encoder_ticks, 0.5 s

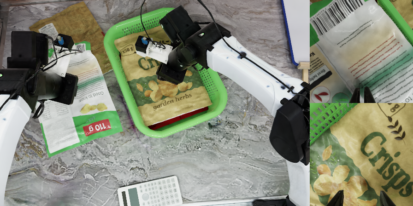R joints 34 125 107 -51 -12 -31, 406 9 93, 18 38 -91, 92 -40 1, 44. L joints -5 86 75 -56 6 14, 345 256 168, 38 -14 -92, -35 -94 0, 5. Camera 41 54 835, 34 -1 -94, -8 -100 -1
2438,3467,3271,1468,1909,1697,44,1996,3026,2903,1412,2115,2206,5

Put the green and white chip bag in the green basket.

2352,3116,2978,1484,1926,1823,59,1996,3017,2902,1419,2119,2206,0
